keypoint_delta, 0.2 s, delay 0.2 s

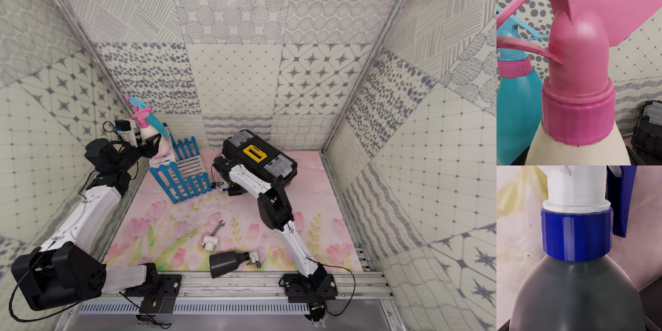R -61 754 473, 10 95 30, -12 -28 95, 77. L -384 423 503, 27 1 96, 96 1 -27, 63. Camera 802, 0 77 64, 100 0 0

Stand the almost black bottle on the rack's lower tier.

R510501490497487536507512457 L501510503530502492471504509
